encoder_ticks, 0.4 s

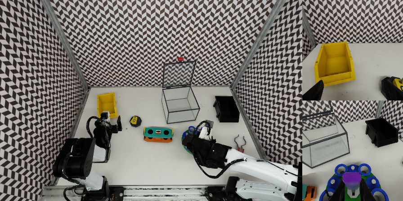R joints 56 64 38 -32 58 56, 251 -191 177, 86 -26 -44, -30 -95 -1, 21. L joints 0 90 13 69 2 0, 373 303 129, 99 -1 -16, -1 -100 1, 94. Camera -117 62 886, 63 1 -77, 0 -100 -1
2681,2777,2482,1685,2711,2680,21,2051,3073,2193,2837,2066,2046,94

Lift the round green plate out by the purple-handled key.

2687,2781,2443,1723,2750,2686,5,2051,3073,2193,2837,2066,2046,94
